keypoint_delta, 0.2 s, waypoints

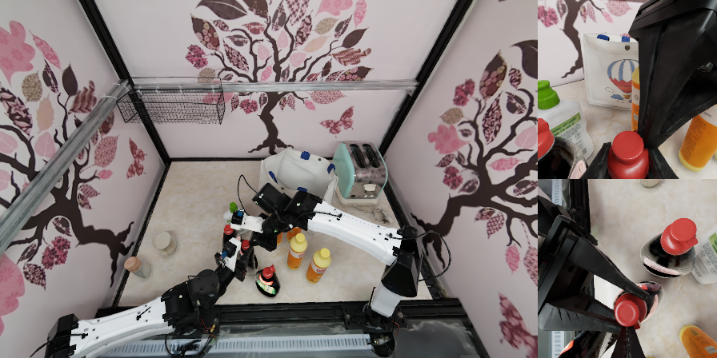R -49 650 285, -57 81 -11, 8 19 98, 0. L -72 673 285, 52 11 85, 85 1 -53, 28. Camera 856, 0 76 64, 100 0 0

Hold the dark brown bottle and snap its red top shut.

R499468503489491498487491499 L502500499494501504506501496
